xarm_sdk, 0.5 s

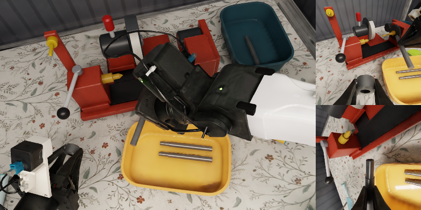R 309 -11 163, 49 40 -77, -40 -69 -61, 12. L 241 150 186, 84 -43 -32, -46 -89 -1, 28. Camera 61 -12 625, 48 -4 -88, -22 -97 -8
right.set_servo_cartesian([308.9, -10.5, 163.3, -141.8, -10.1, -38.1])
right.set_gripper_position(111)
left.set_servo_cartesian([240.6, 149.9, 186.1, -178.4, -71.5, -28.7])
left.set_gripper_position(261)

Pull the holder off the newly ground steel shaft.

right.set_servo_cartesian([280.3, -16.5, 144.2, -151.2, -10.9, -8.9])
right.set_gripper_position(0)
left.set_servo_cartesian([240.3, 167.4, 184.8, -179.3, -68.1, -22.9])
left.set_gripper_position(137)
